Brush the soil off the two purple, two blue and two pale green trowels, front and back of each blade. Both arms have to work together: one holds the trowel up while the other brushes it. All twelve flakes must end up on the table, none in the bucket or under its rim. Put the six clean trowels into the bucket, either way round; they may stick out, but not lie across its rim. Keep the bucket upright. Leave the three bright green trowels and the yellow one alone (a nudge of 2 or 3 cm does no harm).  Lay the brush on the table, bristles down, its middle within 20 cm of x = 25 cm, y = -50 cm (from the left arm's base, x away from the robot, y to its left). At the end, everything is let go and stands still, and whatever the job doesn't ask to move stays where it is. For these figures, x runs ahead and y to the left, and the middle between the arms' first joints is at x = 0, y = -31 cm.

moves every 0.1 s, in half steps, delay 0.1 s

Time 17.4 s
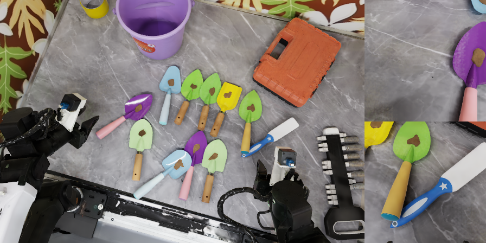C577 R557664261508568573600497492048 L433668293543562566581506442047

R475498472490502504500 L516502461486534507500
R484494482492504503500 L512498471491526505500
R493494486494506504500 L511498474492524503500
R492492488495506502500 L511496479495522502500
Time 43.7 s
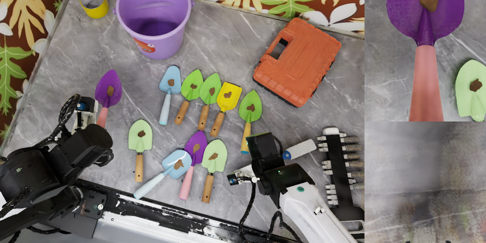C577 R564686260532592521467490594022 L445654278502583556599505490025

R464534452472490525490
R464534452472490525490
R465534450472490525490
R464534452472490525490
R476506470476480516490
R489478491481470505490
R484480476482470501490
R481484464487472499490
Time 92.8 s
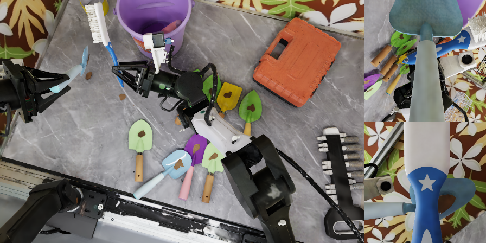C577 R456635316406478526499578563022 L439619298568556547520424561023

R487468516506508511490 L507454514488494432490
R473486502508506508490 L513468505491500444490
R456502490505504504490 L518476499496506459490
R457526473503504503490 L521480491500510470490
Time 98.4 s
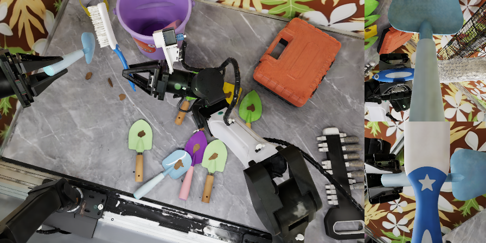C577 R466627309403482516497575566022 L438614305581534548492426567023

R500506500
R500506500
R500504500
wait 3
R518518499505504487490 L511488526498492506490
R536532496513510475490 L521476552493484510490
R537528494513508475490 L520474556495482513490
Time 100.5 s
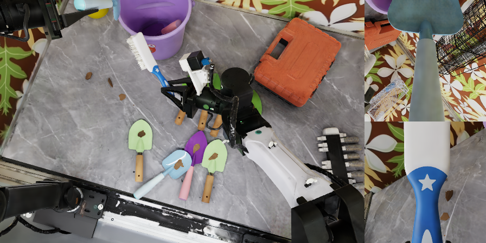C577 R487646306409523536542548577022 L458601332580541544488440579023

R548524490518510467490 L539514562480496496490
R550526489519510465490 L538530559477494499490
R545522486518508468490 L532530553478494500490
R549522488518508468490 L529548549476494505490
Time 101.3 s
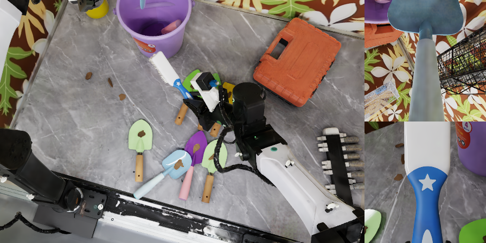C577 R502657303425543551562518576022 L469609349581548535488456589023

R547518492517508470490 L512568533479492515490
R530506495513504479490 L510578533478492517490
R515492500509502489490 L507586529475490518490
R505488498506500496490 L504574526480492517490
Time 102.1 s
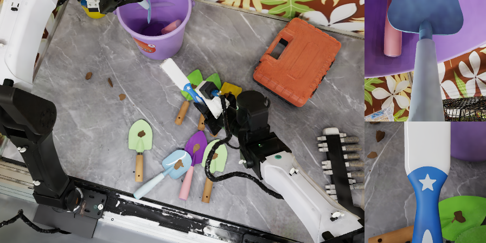C577 R509662303436549559568502573022 L473630359573563527490472595023

R498492495 L496584516480492522490
R498500495 L495576511483492521490
R498504495 L494566508485494520490
R497504497 L495546502489496515520
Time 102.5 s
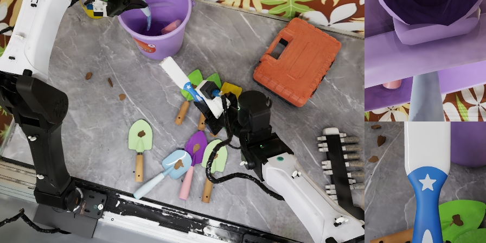C577 R509660303435548559568501573022 L474639362567570523490478597023

R497502497 L494528500493496512520
L495520496493496510517
L495522496494496508500
L495526496492496508500
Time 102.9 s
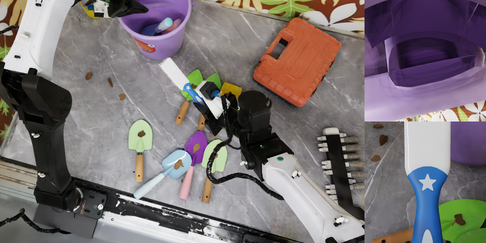C577 R509660302435548558567502574022 L474641363566572523490479597041

L495528496492496508500
L496504474496504516505
L495480450500510522505
L496470448503512519500
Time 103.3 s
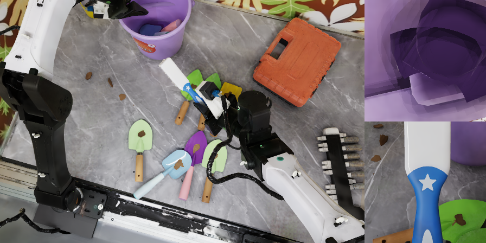C577 R509660302435548558567502574022 L473642361563575522491480597044

L494458437508516523500
L489438424513520525500
L486434431515518521500
L486440420518520523500
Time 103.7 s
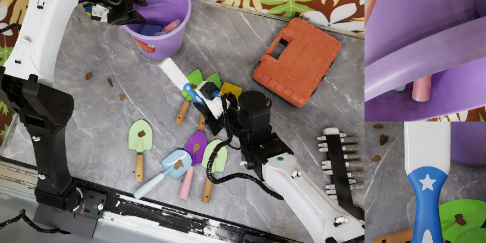C577 R509660302435548558567502574022 L474640353556581517502478598046

L485456413519522527500
L485470428516520524500
L489468433524522525500
L485478428525524528500
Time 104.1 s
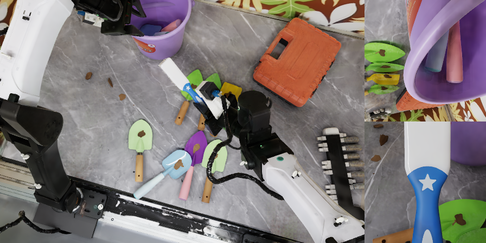C577 R509660302435548558567502574022 L474635340548586516516474595046

L484486439520520524500
L487482443527522522500
L486490442531524524500
L486496451526520522500
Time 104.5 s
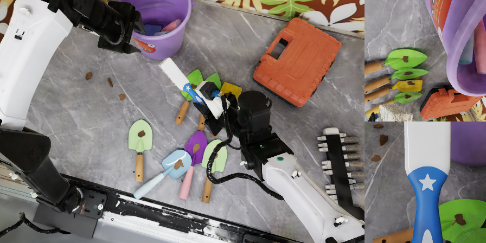C577 R509660302435548558567502574022 L473636328539591516531471591046

L489494450529520523500
L488502451534522523500
L486506455527518522500
L487504453530520521500
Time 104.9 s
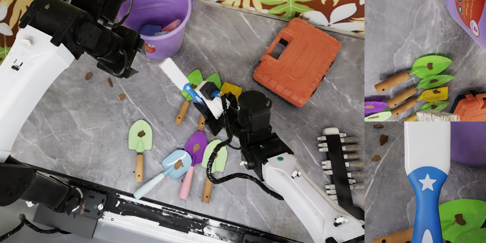C577 R509660302435548558567502574022 L472639317530594518546469583046

L487508458532520522500
L485512459526518520500
L487512458529518519500
L487516460533520520500
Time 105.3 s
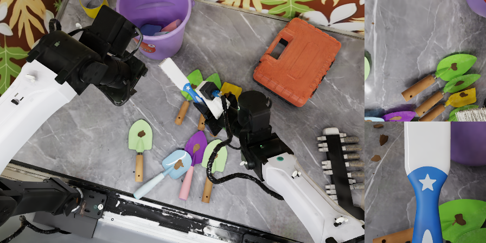C577 R509660302435548558567502574022 L471644306522595523559468574046

L487514464529516519500
L490514463529518519500
L489518465533518520500
L488518467527516518500
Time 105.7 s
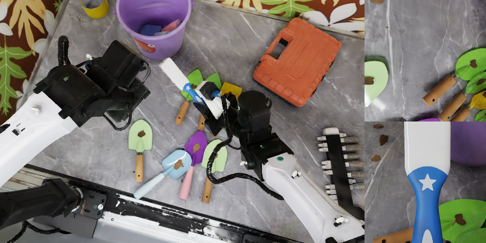C577 R509660302435548558567502574022 L470649297515594530570468564046

L488518462529516519500
L487520464531516520500
L485518468527514518500
L487520464527514518500
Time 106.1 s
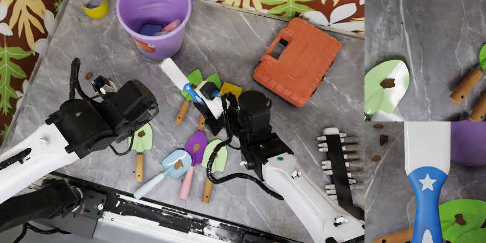C577 R509660302435548558567502574022 L470656287509593536581472551046

L487522464531514520500
L486518466528510516500
L485518463528510516500
L485518463530510517500
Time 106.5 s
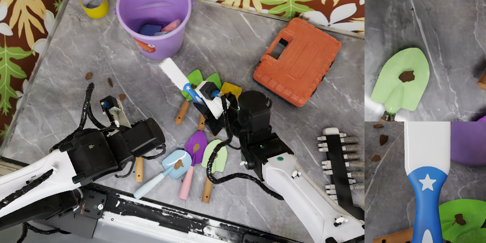C577 R509660302435548558567502574022 L469662278504590543590478537046

L485516468528508516500
L484516461528510516500
L483518458529510519500
L481516464527508518500
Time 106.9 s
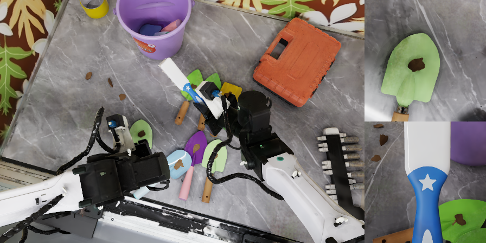C577 R509660302435548558567502574022 L469666269502586552595483524046

L477516462526508520500
L474514465526506520500
L474512463526508522500
L473506482522502516500
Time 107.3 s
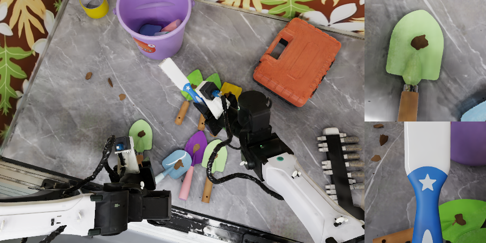C577 R509660302435548558567502574022 L470670259501581559599490512046

L473500491520500515500
L475496492521500513500
L477496488520504515500
L480492491517502511500
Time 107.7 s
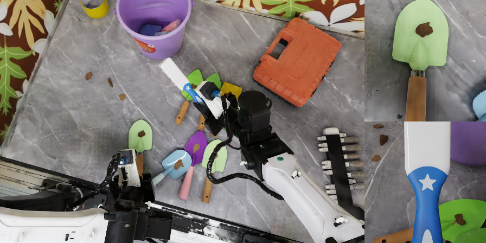C577 R509660302435548558567502574022 L468672254499577564600496508046

L482488497516500509500
L484486497516500509500
L488486497515502511500
L488486497514502508500
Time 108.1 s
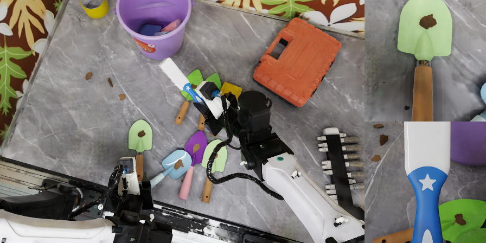C577 R509660302435548558567502574022 L467673250497575566600500505046

L488486502514502508500
L489484506513500505500
L489484511511500505500
L490482513509500504500
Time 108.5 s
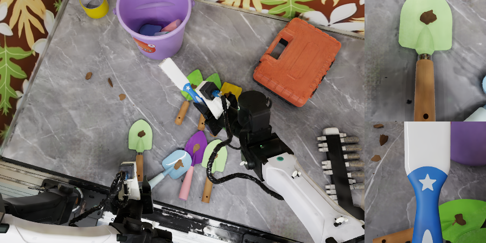C577 R509660302435548558567502574022 L467674248496573568600502504046

L490482513509500504500
L490482513509500504500
L490482513509500504500
L493486512507500503500
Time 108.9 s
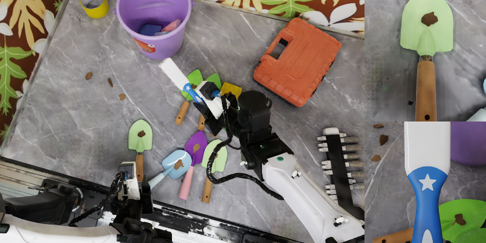C577 R509660302435548558567502574022 L467673249496573569600502504046

L496490509506500502500
L498492506
L499496502
hold
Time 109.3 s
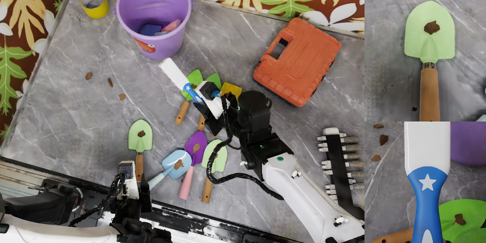C577 R509660302435548558567502574022 L466672250495570571600504503046

hold
hold
L500520506494502493495
L499538513488506486495
L500556515487506486500
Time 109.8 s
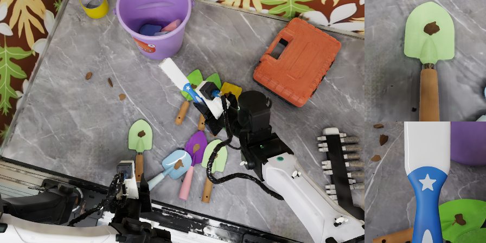C577 R509660302435548558567502574022 L465672251496571571600502503043

L506560511488508488500
L518552503489508491500
L518548499492506492500
L516542498492506494500
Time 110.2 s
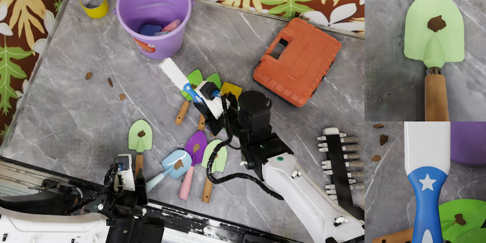C577 R509660302435548558567502574022 L464678254500573568600498502042

L512542498494504498500
L507540499496504500500
L505538498
L503532499
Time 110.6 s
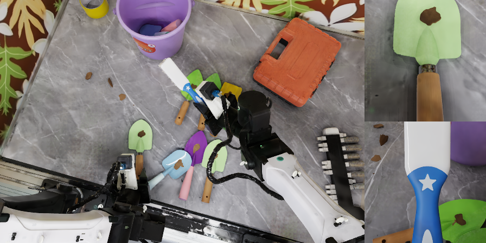C577 R509660302435548558567502574022 L465682254503574567600496501042

L502532501
L502532501
L500528500
L501522498
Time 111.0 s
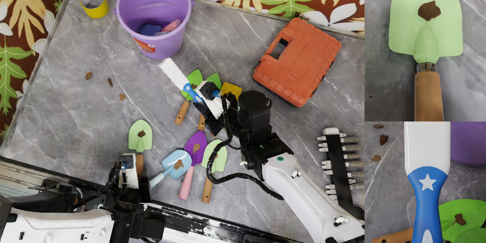C577 R509660302435548558567502574022 L466685254503574567600496500042

L499518497
L498518499
L496518498
L496518498
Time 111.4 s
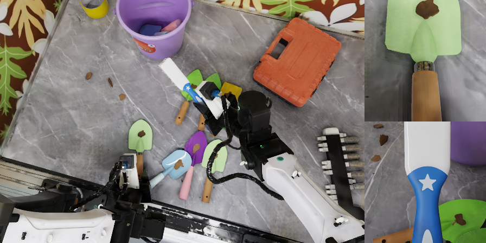C577 R509660302435548558567502574022 L466685254504574567600495500042

L496514498
L499508497
L499506497
L499504497
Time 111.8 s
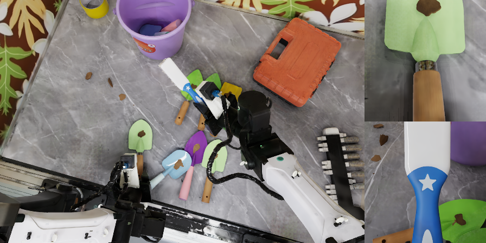C577 R509660302435548558567502574022 L466687254503574567600496500042

hold
hold
hold
hold
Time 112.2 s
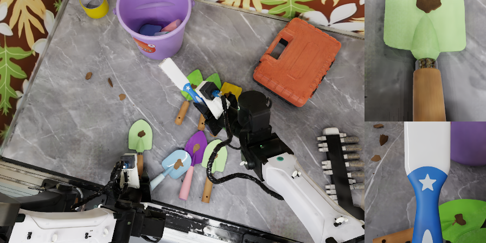C577 R509660302435548558567502574022 L466687254503575566600496500042

hold
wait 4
L500500500500498500460
L500500500500498500460
L500498500500500500480
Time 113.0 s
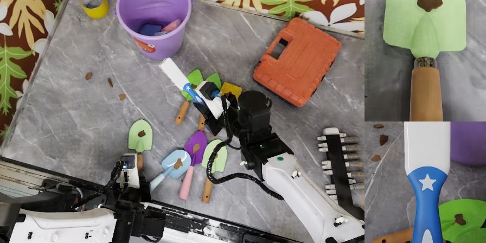C577 R509660302435548558567502574022 L466688254503575566600496500021

L500498500498500499480
L500498500498498499480
R481492505501488498490 L499488497
R461484510503478497490 L500478496
R444476513504470495490 L502450496
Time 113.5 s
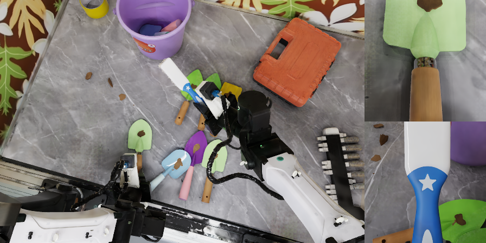C577 R508659303434548558567501575022 L465687254502575566600497500021

R434474511504466495490 L503422499
R444484498500470496490 L504428502
R446490494498470495490 L488424512504502500490
R446492494498468495490 L473424523505504504490
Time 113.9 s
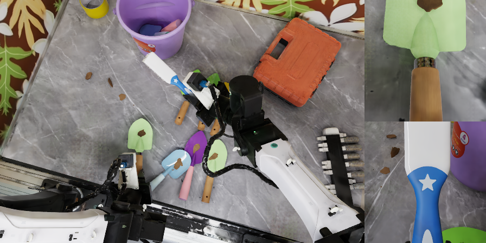C577 R501654306428547552557497582022 L467679253504577564600494501021

R454494496497472497490 L475436524505504504490
R446492494499470497490 L472438536503506503490
R442492493498468495490 L463446547504510506490
R448494493498472495490 L469456541503510503490
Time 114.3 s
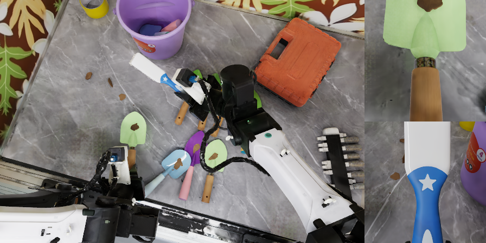C577 R494652307424548544547495588022 L463670257503577564600494502021

R440492492498470495490 L465462546503514503490
R433496489498468495490 L458472552503516508490
R440500492497474497490 L465478546503514508490
R434506487495474496490 L470474546503518503490
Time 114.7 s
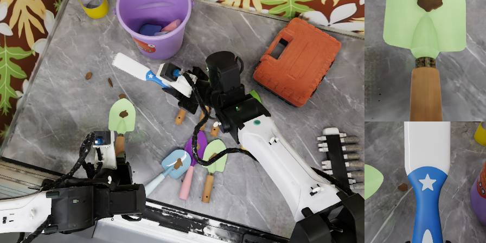C577 R485649309420548536536491593022 L455664266503577563600494502021

R430508486495474496490 L474474550501522503490
R439506490494478498490 L479478545502518501490
R438510487494482498490 L486474544504520500490
R443516485493486497490 L495476542504524500490
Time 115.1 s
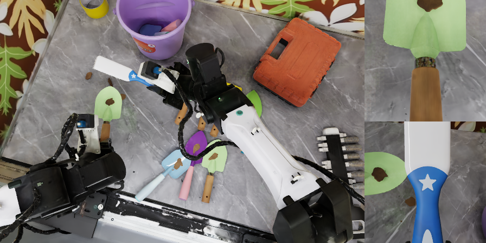C577 R476649309418549529527490596022 L447661273502579562600497500021

R442516488494488498490 L493476547503520497490
R455516489494490498490 L502476536506520496490
R463516491494494498490 L518478523508520492490
R469514496496496498490 L529480514510518491490
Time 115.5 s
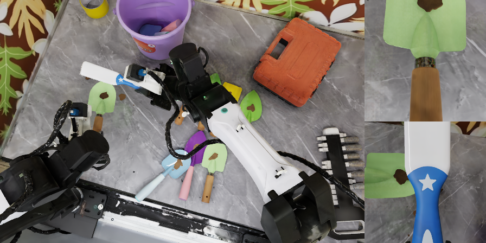C577 R468651308416549524522491597022 L442660277502581558600500497021

R471512496 L529478514511512489490
R471512496 L525478517512506488490
R470510498 L523478516512504488490
R472506499 L523476518514502488490
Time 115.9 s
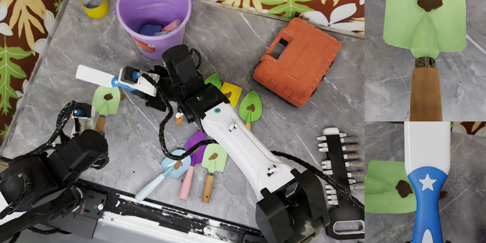C577 R465653307417550523521490597022 L443660277504582557600501491021

R471506501 L519478517511502489490
R473506502 L515482515510500491490
R478504501 L509486510507500494490
R484502502 L506490507
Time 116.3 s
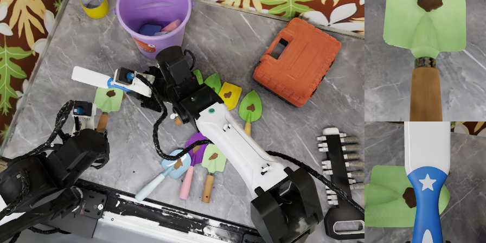C577 R462654307417551522520491597022 L445658279508579560599497490021

R487498501 L501494503
R488498503
R488498502
R488498502
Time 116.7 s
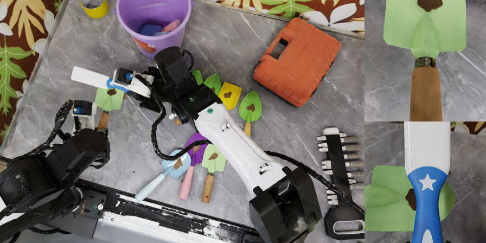C577 R461654307417551523521491597022 L446658279509579561599496490021

R491500501
R494502500
R496502498
hold
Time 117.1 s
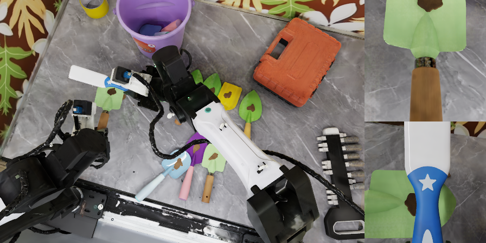C577 R460654308417550522521491597022 L446658279509578561599496490021

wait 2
L498472506
L499442513
L500444511
L499466502
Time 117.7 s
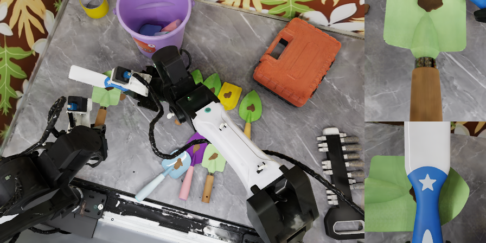C577 R460653308416550523521491597022 L446651281510577563599494491021

R502510494 L500486494496504505490
R513514495 L502484494497504503490
R524516495 L505482498
R540520493495502496490 L509484499
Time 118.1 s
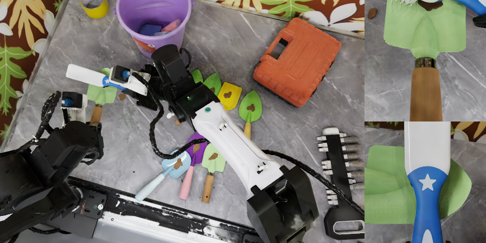C577 R459652308415548522520490598022 L445647280508578562600497492021

R554524490495502496490 L511486500
R566518489496502494490 L515484506504504495490
R573508492 L513478510505502493490
R577504493500504494490 L507478514509498495490
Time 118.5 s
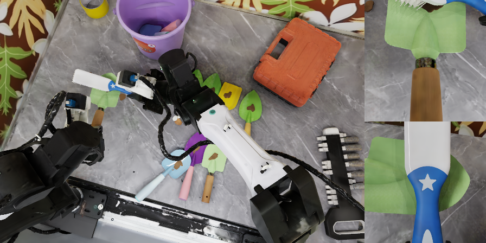C577 R463655305415548520519493598022 L446648279509581558599498488021

R580504495500504494490 L501482513508494497490
R578478500493506501490 L499478517504488486490
R564444499486504513490 L504470521496484472490
R544438495486500513490 L507470520496484472490
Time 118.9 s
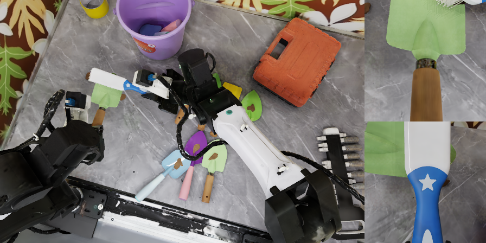C577 R473654306415548521521494598022 L446646279510581558599495490021

R527434492481500520490 L515470517491486464490
R514428493478500527490 L521476511485490459490
R502422501478502536490 L523476512479488452490
R493418506478504541490 L528472512479488448490
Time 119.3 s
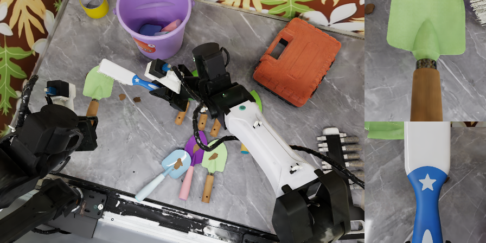C577 R477651307412544517524509597022 L444641283515580558598480503021

R485422511481504544490 L532472511480490446490
R486434513479504543490 L532472511478492445490
R486450513478504543490 L534470512478492443490
R485464515474504541490 L533466514478492443490
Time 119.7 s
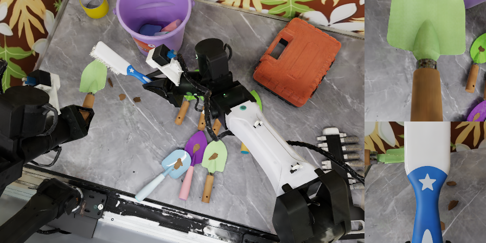C577 R474642308406529516523524594022 L444636286526580554590459517021

R482474516472504540490 L531466513479494441490
R480474516472504540490 L529464514479492441490
R480468516474506541490 L528464512479494441490
R481462514476506542490 L529460512479494441490
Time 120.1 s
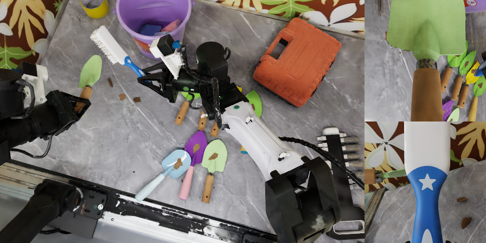C577 R471640312402514516521543588022 L444632290539577550575442532021

R476460510478506541490 L527458514482494440490
R475460509478506541490 L523458512480492439490
R474460511478508541490 L521460513480492439490
R477458514478510543490 L520456515480492439490
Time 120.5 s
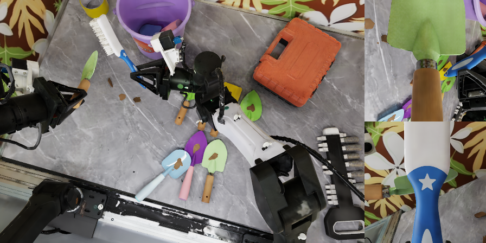C577 R467638313401499517513559580022 L444627293551571549555429544021

R477452518478512543490 L519456517483492438490
R476442520481512544490 L516454518483492438490
R473438519484514543490 L514454519484492439490
R471442516485514541490 L511452520485492437490
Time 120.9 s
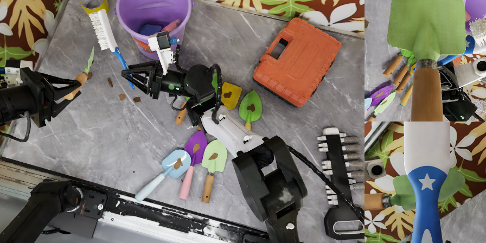C577 R461638315403486521505572569022 L443623297562562549532424557021

R476450516491512531490 L509450521485492437490
R481456520497512523490 L507450520485492437490
R488460523502510516490 L504456521485492437490
R490466524504510510490 L502458520485492437490
